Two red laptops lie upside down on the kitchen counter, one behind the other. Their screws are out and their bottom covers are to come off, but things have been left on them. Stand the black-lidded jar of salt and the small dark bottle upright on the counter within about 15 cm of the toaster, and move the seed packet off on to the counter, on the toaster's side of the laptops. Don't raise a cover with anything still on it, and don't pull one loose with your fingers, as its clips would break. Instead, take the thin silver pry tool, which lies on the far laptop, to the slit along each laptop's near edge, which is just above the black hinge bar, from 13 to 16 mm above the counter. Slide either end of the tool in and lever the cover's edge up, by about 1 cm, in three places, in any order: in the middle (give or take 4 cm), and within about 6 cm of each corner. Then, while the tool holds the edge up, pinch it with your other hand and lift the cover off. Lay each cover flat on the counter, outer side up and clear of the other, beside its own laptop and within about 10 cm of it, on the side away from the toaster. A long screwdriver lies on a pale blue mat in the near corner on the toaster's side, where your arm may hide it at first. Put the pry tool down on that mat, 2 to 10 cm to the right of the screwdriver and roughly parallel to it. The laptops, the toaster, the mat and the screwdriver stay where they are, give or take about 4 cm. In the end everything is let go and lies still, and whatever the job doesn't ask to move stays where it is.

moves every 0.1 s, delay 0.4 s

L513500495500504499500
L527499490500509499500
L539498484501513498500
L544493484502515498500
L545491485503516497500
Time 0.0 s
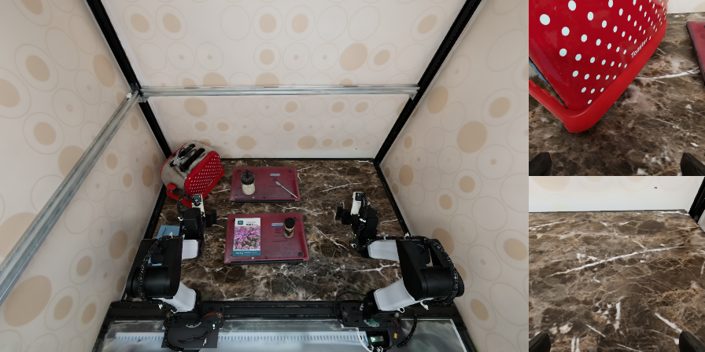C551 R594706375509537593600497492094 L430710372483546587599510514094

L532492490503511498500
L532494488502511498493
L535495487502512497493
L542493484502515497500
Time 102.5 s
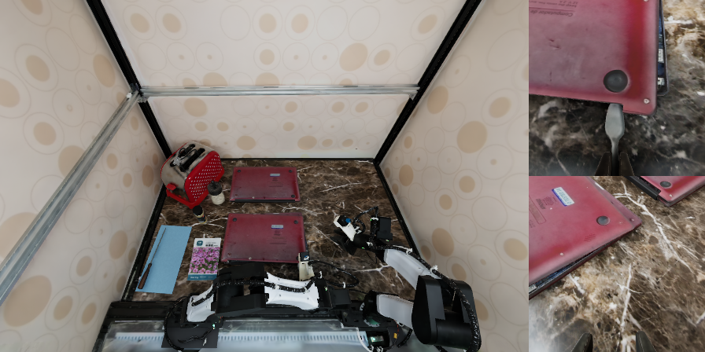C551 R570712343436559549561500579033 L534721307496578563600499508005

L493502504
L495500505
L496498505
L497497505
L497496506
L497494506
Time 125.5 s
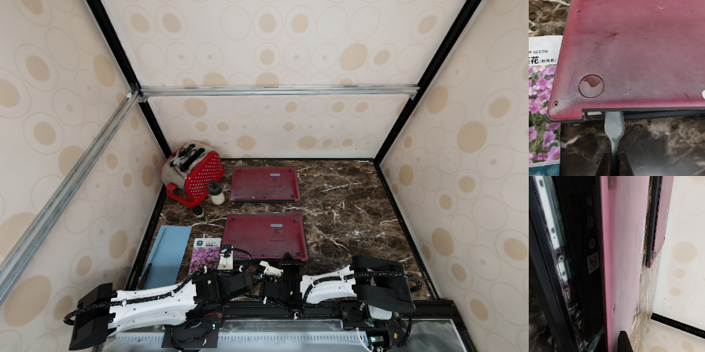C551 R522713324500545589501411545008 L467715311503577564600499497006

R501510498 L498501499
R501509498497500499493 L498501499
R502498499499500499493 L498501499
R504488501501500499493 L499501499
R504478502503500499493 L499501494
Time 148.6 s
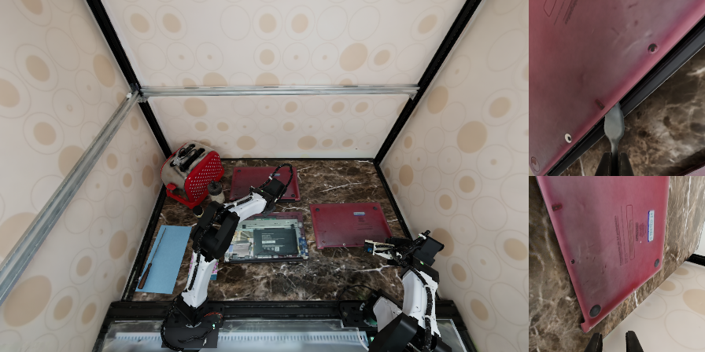C551 R618705334505571570507429570019 L495719386487583553560550438006

L501499502
hold
L501504498
L500512490495501501495
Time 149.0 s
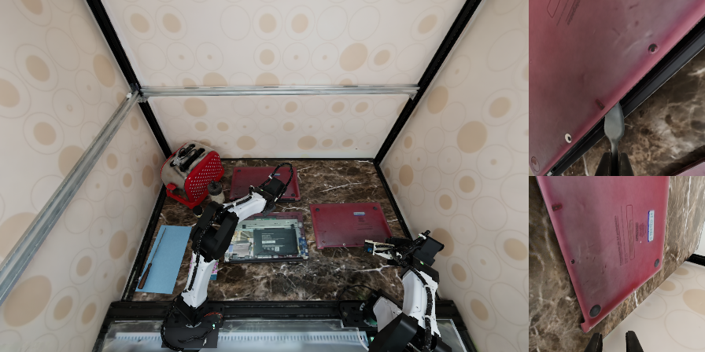C551 R618705334505571570507429570019 L495718386487583554560550438006

L501518485493502502495
L500500500500500500495
L500500500
hold
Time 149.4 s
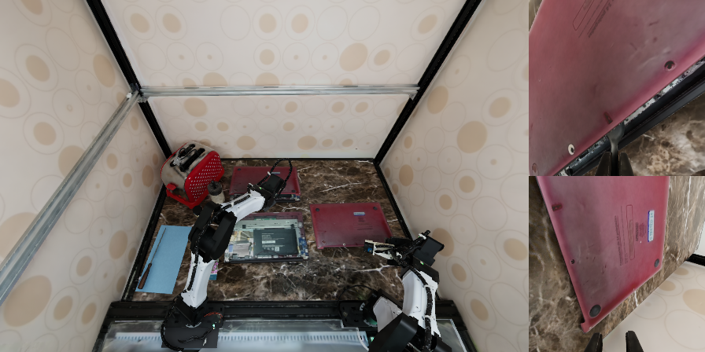C551 R618705334505571570507429570019 L496713390488579560563553443006

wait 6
L501503499499494495495
L502506499499489490495
L503507498498484486495
L505510498498482484495
L507513496496482483495
L507517495495482483495
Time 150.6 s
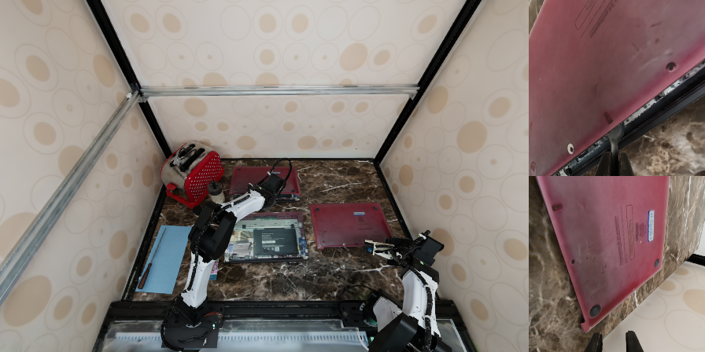C551 R618705334505571570507429570019 L496713390488579560565552444006

L507521494494482483495
L507524494494481482495
L507527494493481483495
L506528494493481483495
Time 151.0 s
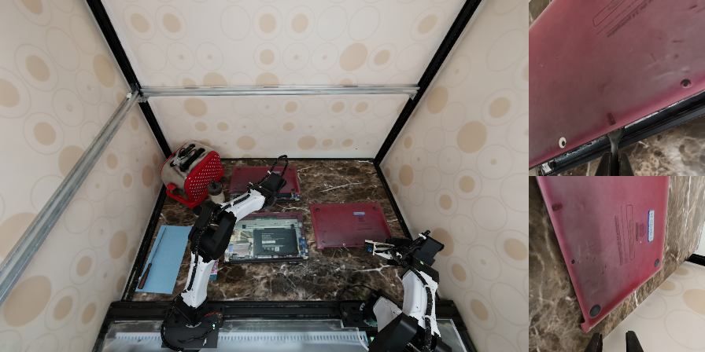C551 R618705334505571570507429570019 L496712391489579560582542460005

L506528494493481483495
L506527494493481483495
L505527494493481482495
L505529495493481482495
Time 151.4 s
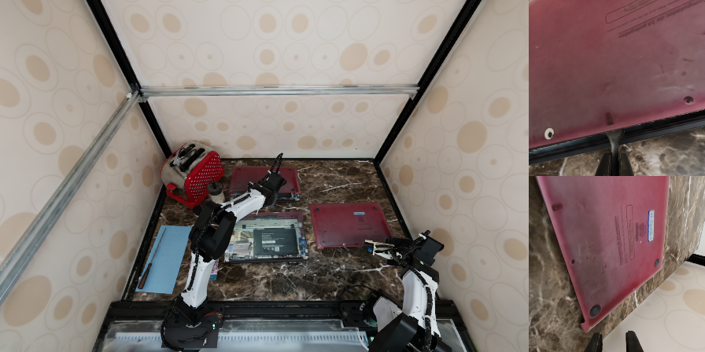C551 R618705334505571570507429570019 L498713390492581558594526476005

L503527496493487487495
L501526496493492493495
L500525495494497497495
L500524495494499499495
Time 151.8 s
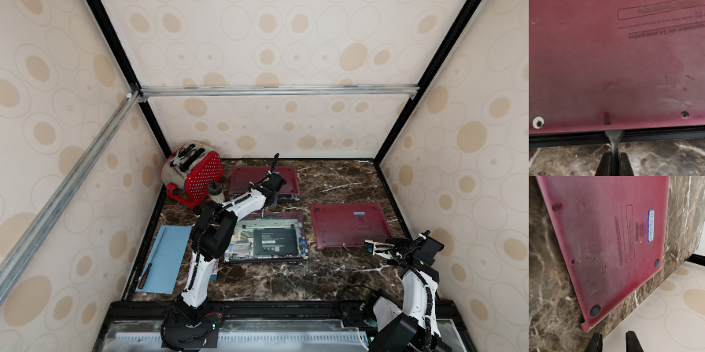C551 R618705334505571570507429570019 L500715389496583555599509495005

L499523495494500500495
L499523495494500501495
L499521496495501501495
L499514497496501501495
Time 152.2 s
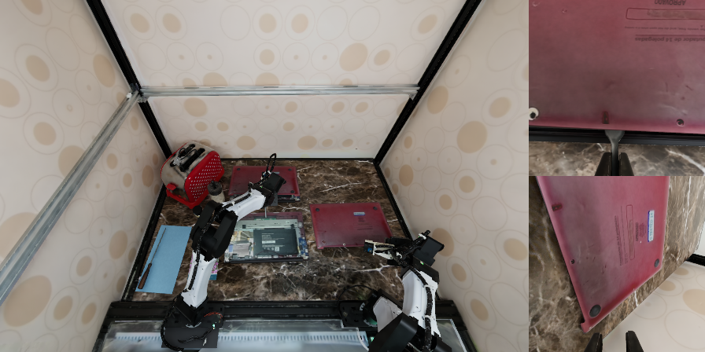C551 R618705334505571570507429570019 L500716389498584555600500504005

L499505498
hold
hold
hold
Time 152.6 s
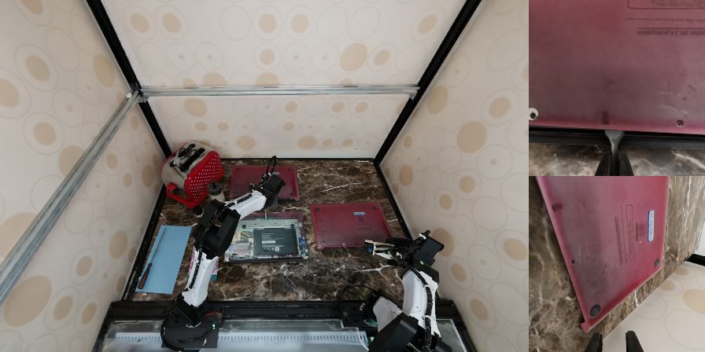C551 R618705334505571570507429570019 L500721388498586551600500504005

L499500495
L499501491
L499501487
L500499484
L499498483
L497497479
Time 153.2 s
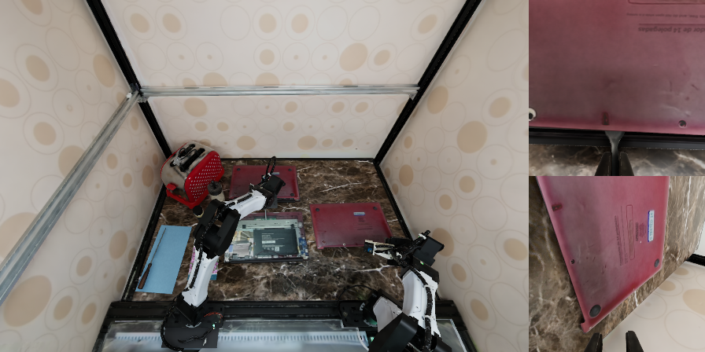C551 R618705334505571570507429570019 L500721388498586550600500504005

L498497475
L498497474
L498496473
L498494472
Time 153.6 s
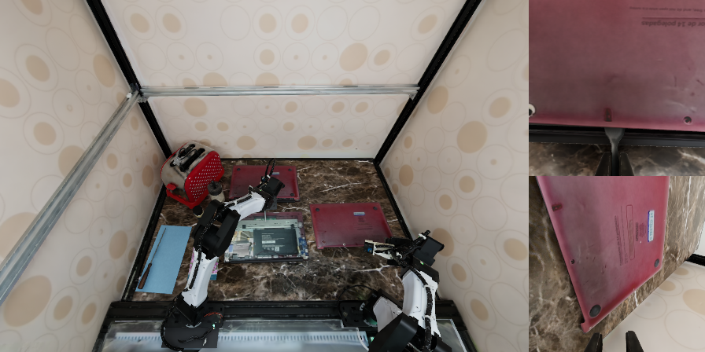C551 R618705334505571570507429570019 L500722387499586552600499504006

L504491471
L510487471
L524486478500499501495
L534486485
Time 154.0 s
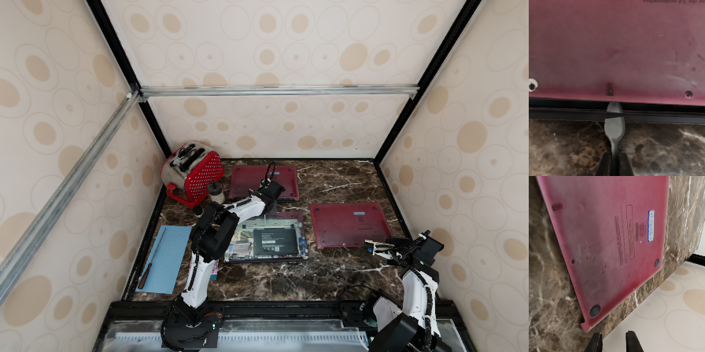C551 R618705334505571570507429570019 L500723382498586551600499504006

L536484494503498500495
L539488501504497501495
L534499499502496503495
L530504497501496504495
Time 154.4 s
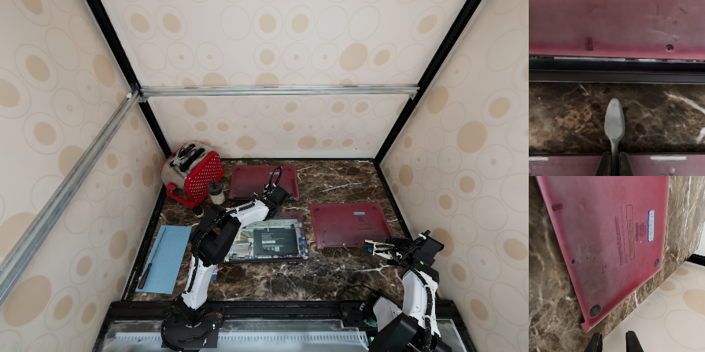C551 R618705334505571570507429570019 L505722375499587549600500503006

L526503496501497504495
L521500496501497504495
L517498498502497504495
L513498499502497504495
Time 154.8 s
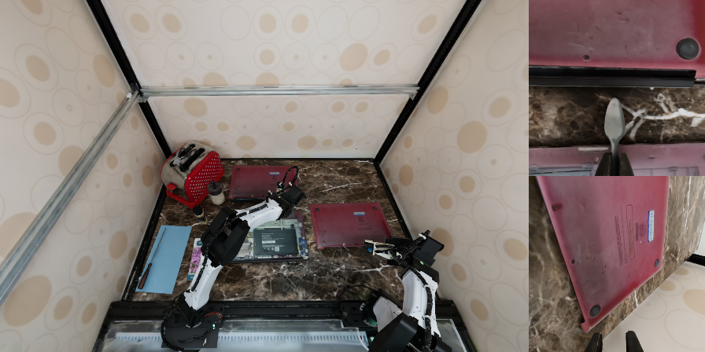C551 R618705334505571570507429570019 L519718376502585552600496502006

L509500498501497504495
L504501497501498504495
L501503499501498504495
L499504501501498504495
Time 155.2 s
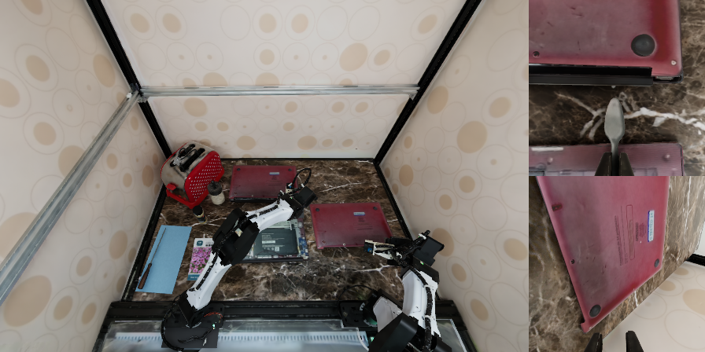C551 R618705334505571570507429570019 L528719376502585552600496503006

L500504503501498504495
L499505505501499504495
L498504505501499504495
L497504505502499503495
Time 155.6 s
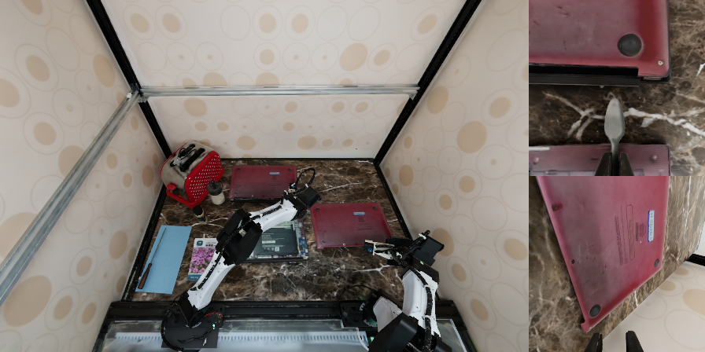C551 R618705334505571570507429570019 L531719376501585552600497503005

L498502503502499503495
L498501502502499503495
L497501502502499503495
L498501502502499503495
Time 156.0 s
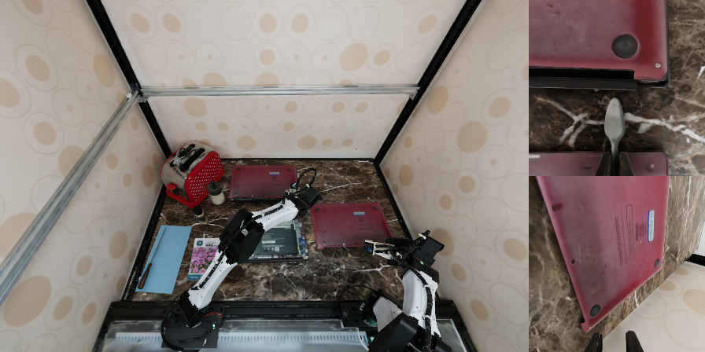C551 R618705334505571570507429570019 L532721377500586552600497504005

L498500502502499503495
L498500502502499503495
L498500502502499503495
L498499501
L498499500
hold
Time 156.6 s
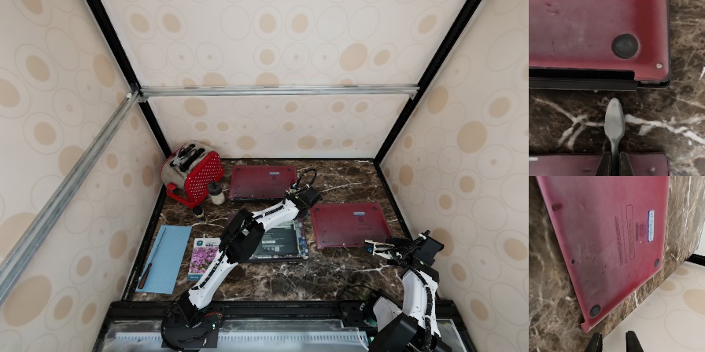C551 R618705334505571570507429570020 L532721377500585552600498504005

hold
hold
hold
hold
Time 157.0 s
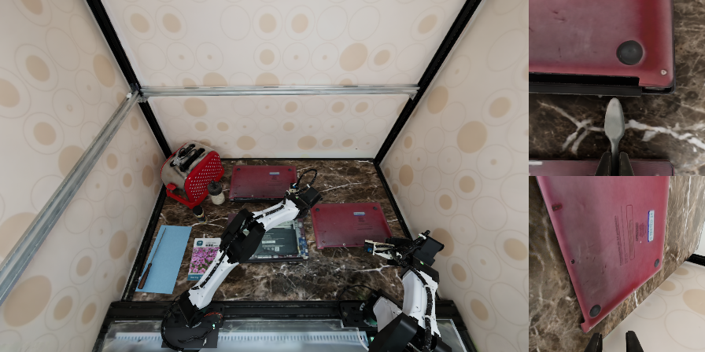C551 R618705334505571570507429570020 L531721378497584554600500505005

L500500502
L500500504
L501500506499501499495
L502501506
L500502507
L499504507
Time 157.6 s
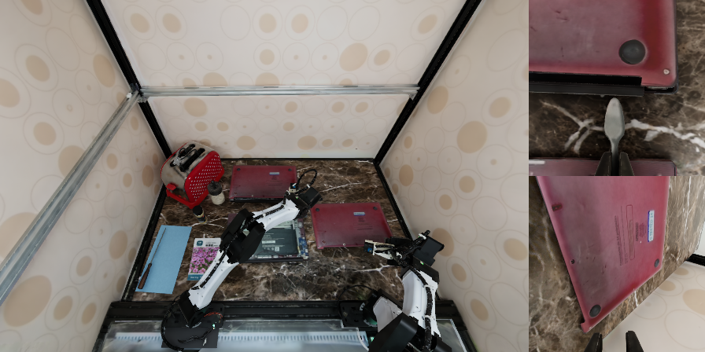C551 R618705334505571570507429570020 L531721378497584554600501505005

L499504506
L499504506
L500503505
L501502505
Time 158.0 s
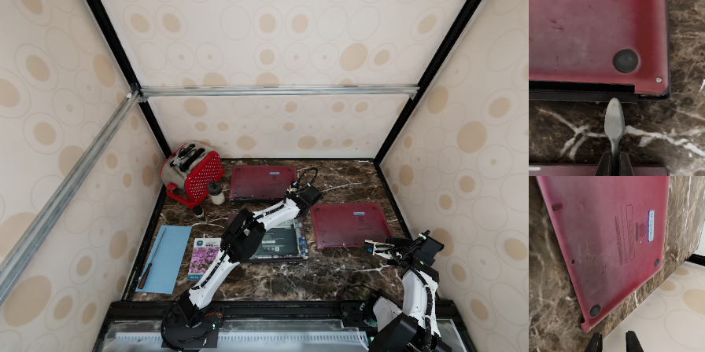C551 R618705334505571570507429570020 L532720380497584554600500505005

L501502506
L500502506
L500503506
L500503506
